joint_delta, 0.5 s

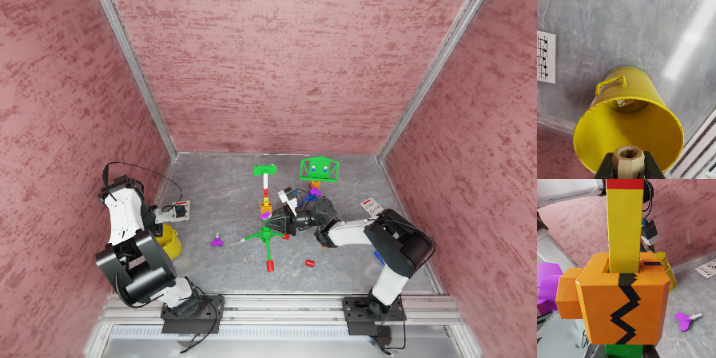R joints 40 103 40 71 -57 37, 221 66 219, -13 99 5, 86 14 -49, 20. L joints 34 85 71 -76 3 101, 210 441 153, 2 -4 -100, -92 -40 0, 22. Camera -120 75 863, 63 -2 -78, 0 -100 3

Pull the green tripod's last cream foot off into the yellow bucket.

R500500500500500500481 L500506502511471491484
